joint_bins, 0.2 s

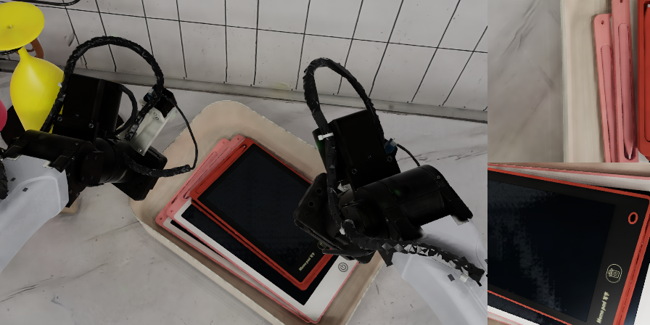R joints 28 128 120 -60 -1 53, 457 -49 121, 31 20 -93, -36 -88 -31, 35. L joints -7 126 101 -32 12 18, 541 205 76, 49 -28 -82, -49 -87 1, 3. Camera 160 24 766, 50 6 -86, 13 -99 1

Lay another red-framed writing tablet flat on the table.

118 133 117 129 103 112 26 128 128 128 128 128 128 0
